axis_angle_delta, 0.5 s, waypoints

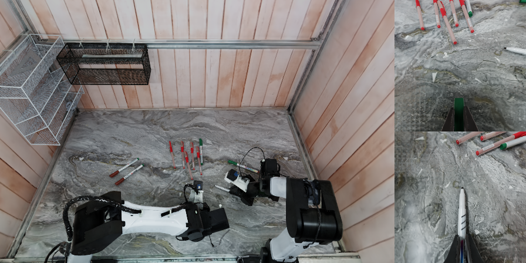R 272 -213 14, 28 66 -70, 92 -40 -1, 9. L 203 -52 52, 71 5 -71, -8 -99 -15, 11. Camera -129 -61 878, 64 -1 -77, -2 -100 0

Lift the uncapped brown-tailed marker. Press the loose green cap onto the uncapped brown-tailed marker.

right position: 0.0 0.0 0.0; rotation: 0.17 -0.98 0.07 0.1; gripper: 0.0
left position: 3.8 0.1 3.4; rotation: 0.08 -0.48 -0.87 26.1; gripper: 0.0
